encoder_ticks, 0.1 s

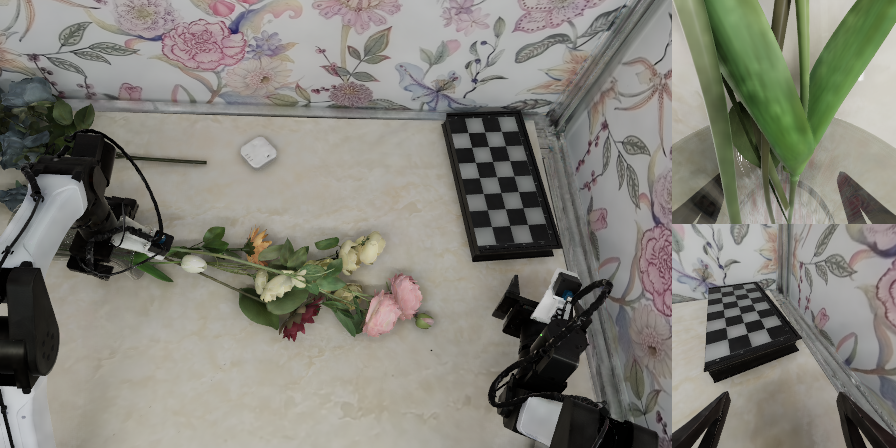R joints -21 89 14 54 0 -1, 340 -437 81, 88 -35 -32, -36 -93 2, 95. L joints -2 128 103 -65 0 99, 426 294 32, -1 0 -100, -98 20 1, 95. Camera 1 -12 989, 45 -8 -89, -2 -100 8
1809,3056,2212,2667,2046,2038,95,2024,3505,3216,1310,2049,3179,95

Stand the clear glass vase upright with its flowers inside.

1809,3056,2212,2667,2046,2038,95,2025,3505,3215,1311,2051,3178,91
